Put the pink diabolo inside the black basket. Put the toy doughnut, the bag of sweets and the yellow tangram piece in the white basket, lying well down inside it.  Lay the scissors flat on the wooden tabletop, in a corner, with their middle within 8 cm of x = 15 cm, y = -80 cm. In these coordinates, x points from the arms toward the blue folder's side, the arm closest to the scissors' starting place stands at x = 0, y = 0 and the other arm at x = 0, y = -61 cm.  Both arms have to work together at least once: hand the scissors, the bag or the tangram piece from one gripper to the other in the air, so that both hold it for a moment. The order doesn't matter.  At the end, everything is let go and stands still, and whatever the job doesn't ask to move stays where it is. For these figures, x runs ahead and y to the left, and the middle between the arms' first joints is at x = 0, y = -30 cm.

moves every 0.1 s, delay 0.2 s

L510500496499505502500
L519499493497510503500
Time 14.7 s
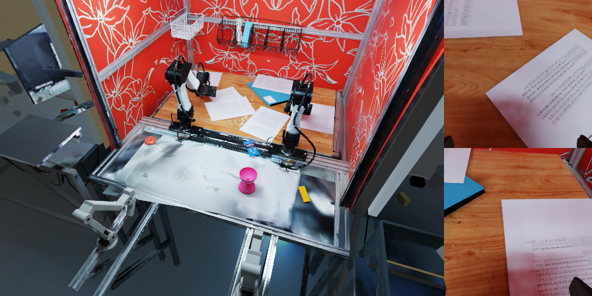C544 R624740595543544579589493456095 L478743644524557578596495474096

L532498487496517505500
L543494484496522507500
L555489478496529509500
L561487472495534511500
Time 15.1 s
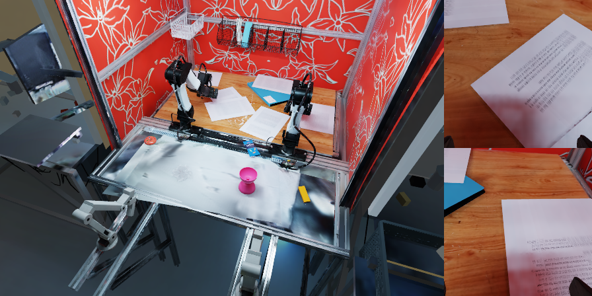C544 R624740595543544579589493456095 L484745639531563571593497462096

L566489461494539514500
L568492453493542517500
L566497443493544519500
L561501437493545521500
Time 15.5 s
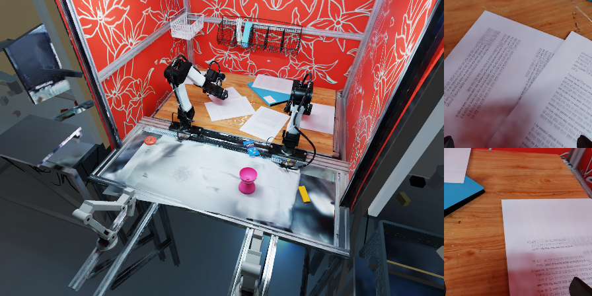C544 R624740595543544579589493456095 L503741631546568557576503435096

L553502430494545522500
L548501426496545522500
L541500421497545522495
L535499418499546523495
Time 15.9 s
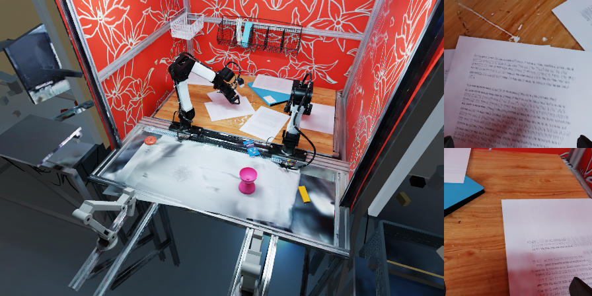C544 R624740595543544579589493456095 L524740612553580529537508408096

L527499416501545523500
L521499414502545523500
L511500411504545523500
L504499411505544523500
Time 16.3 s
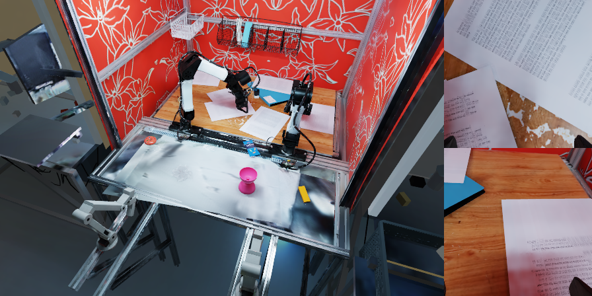C544 R624740595543544579589493456095 L541738583542591502482511402092

L495499411507544523500
L489499413509544522500
L482499420511541521500
L477499427512539520500
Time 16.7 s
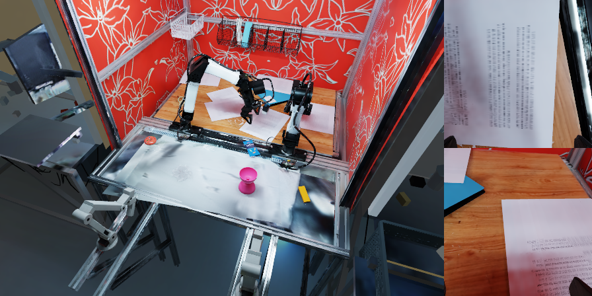C544 R624740595543544579589493456095 L546737556526596491442509419092

L475499441512533518495
L474499451512529516495
L475499465511523514500
L476499473510519513500
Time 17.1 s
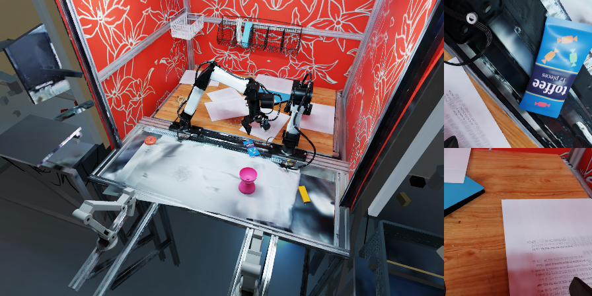C544 R624740595543544579589493456095 L545736526509599492412504453087

L480499488508512510500
L484499499506507508500
L487499506505503506500
L491499507504502505500
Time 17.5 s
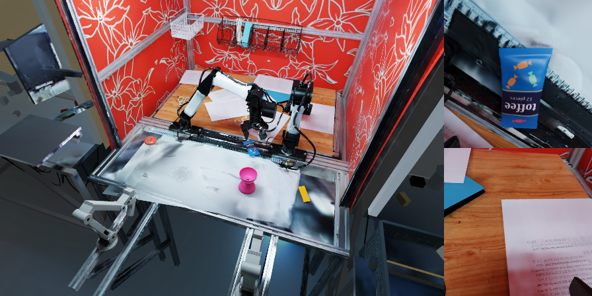C544 R624740595543544579589493456095 L541736518502600497405501467087

L492499506504502504500
L493499505503501504500
L494499504503501503500
L496500502502501503500
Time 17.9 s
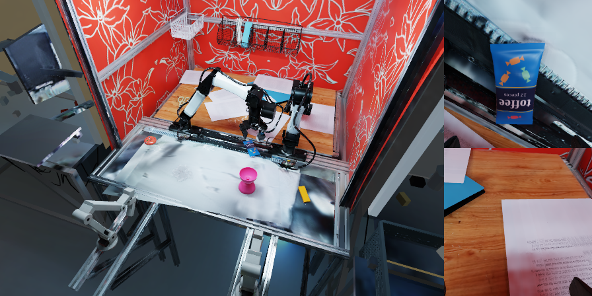C544 R624740595543544579589493456095 L540736518500600499405499469087

L497501502
L498501501
hold
hold
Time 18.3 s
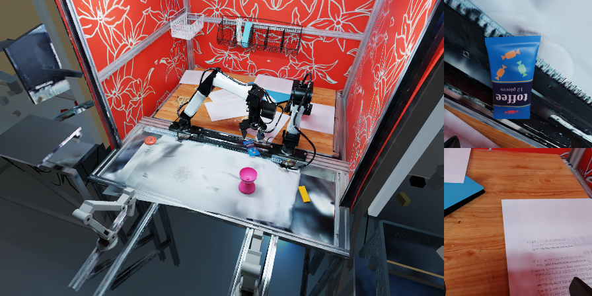C544 R624740595543544579589493456095 L539736519497600501405498470087

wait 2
L502506496
L504511493
L507521488
L510529483
L512535478499501498500
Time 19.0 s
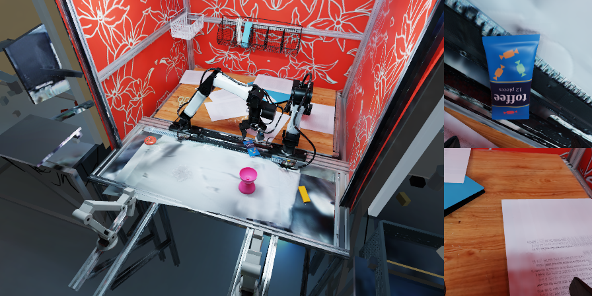C544 R624740595543544579589493456095 L539737519496600501405497470087

L513538476
L512536479499499497500
L510534483
L506529489
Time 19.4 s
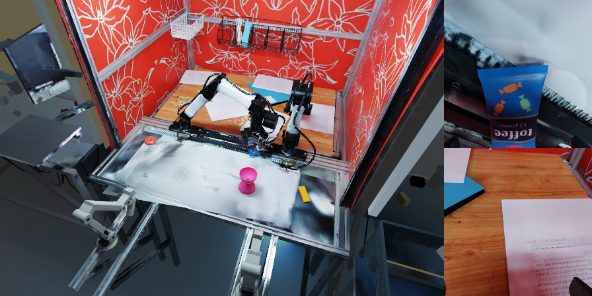C544 R624740595543544579589493456095 L541747514496600502404496473087

L504525494
L501519497
L501516497
L500512498
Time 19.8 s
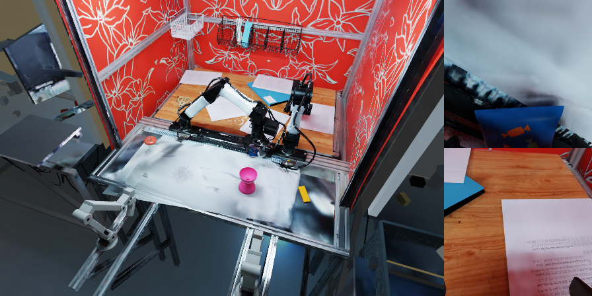C544 R624740595543544579589493456095 L543755511497600501404497473087

L499510498
L498508499
L498508499
L497508499
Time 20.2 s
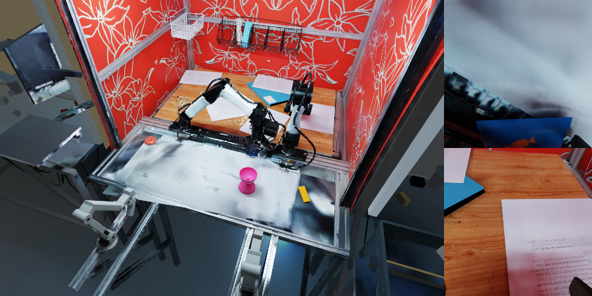C544 R624740595543544579589493456095 L544756511498600501404498472087

L497507499
L498504499
hold
hold
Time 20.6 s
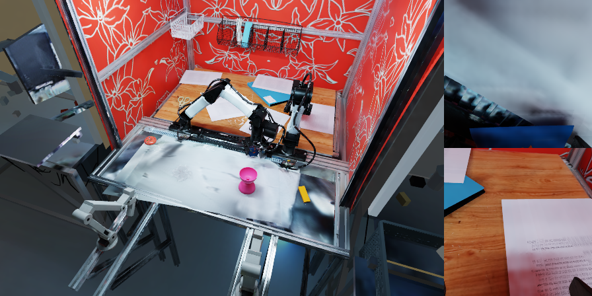C544 R624740595543544579589493456095 L543758511498600501404498471087

hold
hold
L499500500500501501460
L500500500500501501460
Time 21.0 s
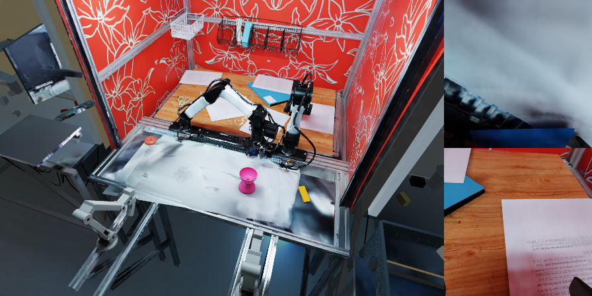C544 R624740595543544579589493456095 L543758510498600501404498471087

L499500500500501501460
L499500500499501501460
L499500500499501501460
L499500500500500501460
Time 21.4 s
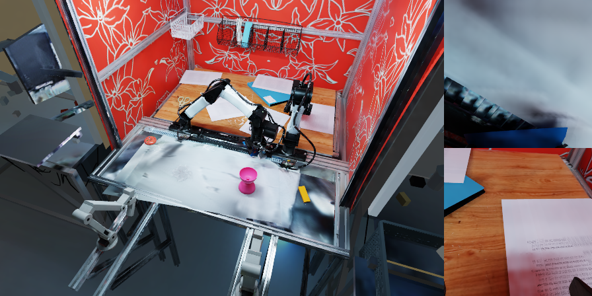C544 R624740595543544579589493456095 L544758511498600502404499471053

hold
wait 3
L499498500
L499495500
L499490500
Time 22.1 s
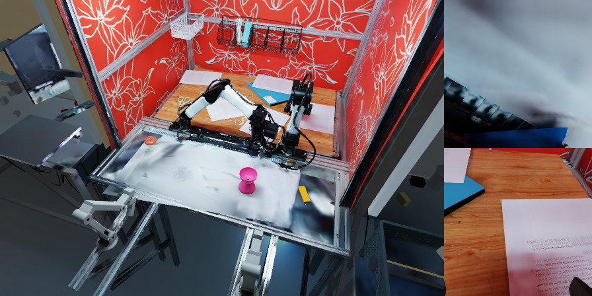C544 R624740595543544579589493456095 L544758511498600502404499471053

L500486500
L501478501
L503472501
L499467508499498499490
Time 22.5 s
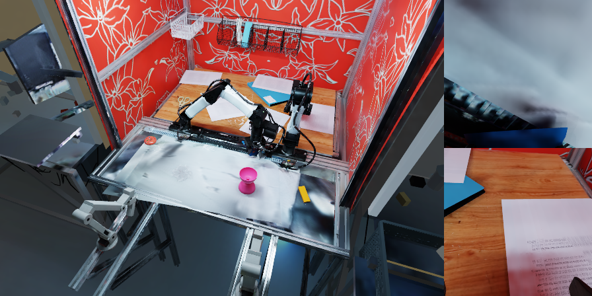C544 R624740595543544579589493456095 L542757511495600502405496471053

L495464514499496501490
R509500493500504501500 L491460527499491502490
R517500487499507501500 L491454538499486502490
R527500477498512502500 L491451551498480500490
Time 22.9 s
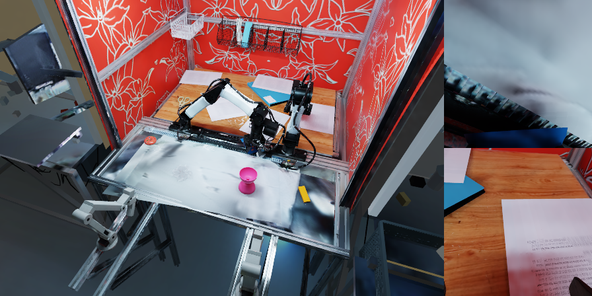C544 R624740595543544579589493456095 L540754513489599503405491469053

R534499469498516503500 L489453560499476500490
R541499457498521504500 L489459571500472498490
R545502448497525505500 L493463577500469496490
R547505436496529507494 L500462580501467491490
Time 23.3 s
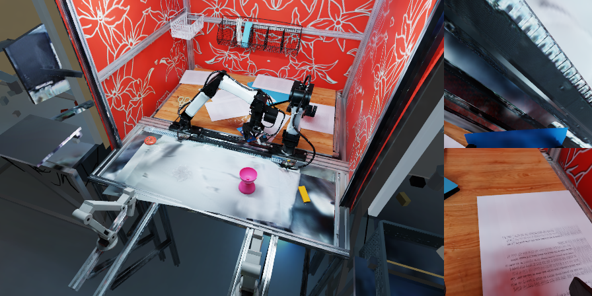C544 R634739588553545572582494443095 L537743531485599499415487449053

R547507429496532508494 L508458581502466485490
R542509421496534509494 L515453579504466479490
R535512417496535510500 L519450579506467475490
R524513412496536512495 L520447580509468472490
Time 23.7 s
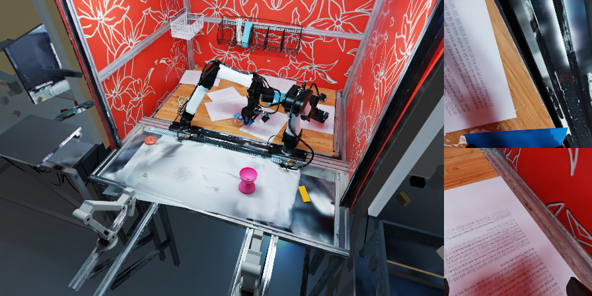C544 R651738567571549550559496420089 L538735558492600495438491422053

R516514410497536513500 L519445581511468470490
R504514408498537513495 L514441582512468469490
R496515408498538514500 L509437582513467469490
R484515409499539514495 L501434582514467469490
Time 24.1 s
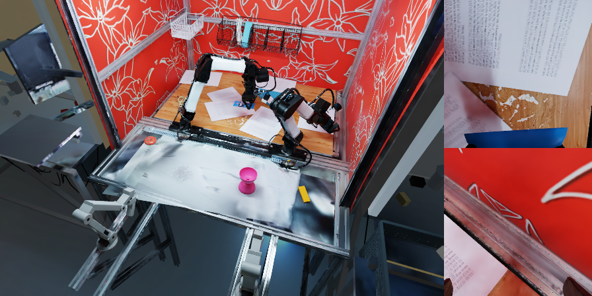C544 R660739539580556519524499403083 L541724582513599502467506406053

R477516409500539514500 L495432582515467470490
R468511411501540513495 L486429580516467470490
R462509414502541513500 L480427578517466469490
R455504420503541512495 L472423575518466469490
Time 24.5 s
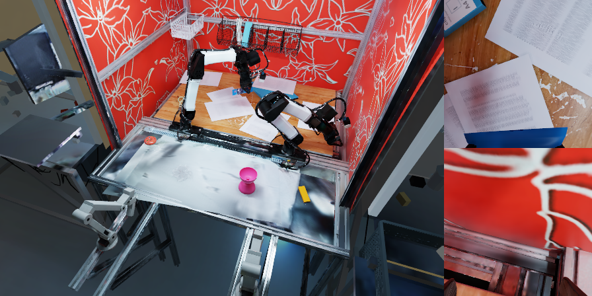C544 R657741512577563490487500401078 L539712603528595516497517402053

R451498423504542511500 L466422573519466470490
R447491429504542508495 L459422568519467471490
R443487434504542507500 L454421565520467471490
R437487445504541506495 L449417559522468471490
